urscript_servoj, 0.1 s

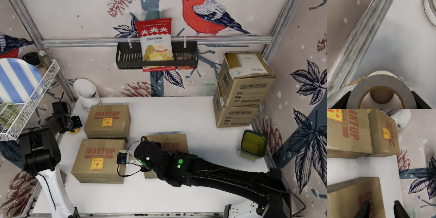R joints 67 81 70 -27 30 -42, 238 33 268, 72 44 -54, 66 -16 74, 30. L joints 16 128 93 -22 -4 -7, 524 469 41, 49 23 -84, 41 -91 0, 67. Camera -116 -43 909, 65 -2 -76, -4 -100 -1
servoj([1.1713, 1.4116, 1.2158, -0.4686, 0.5152, -0.7298]) # right
rq_move(170) # right
servoj([0.2789, 2.2365, 1.6221, -0.3769, -0.0715, -0.1287]) # left
rq_move(64) # left

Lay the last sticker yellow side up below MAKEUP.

rq_move(172) # right
servoj([0.2560, 2.1179, 1.6414, -0.5444, -0.1959, -0.0765]) # left
rq_move(98) # left
